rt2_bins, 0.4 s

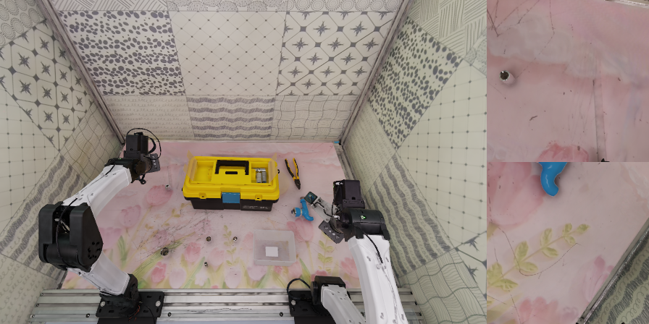R 186 -344 196, 42 -20 -89, 60 -68 44, 54. L 453 318 173, 68 20 -71, 25 -97 -4, 41. Camera -140 -52 873, 65 -1 -76, 0 -100 0

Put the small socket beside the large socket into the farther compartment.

0 128 128 128 128 128 128 107 138 151 102 130 115 142 143
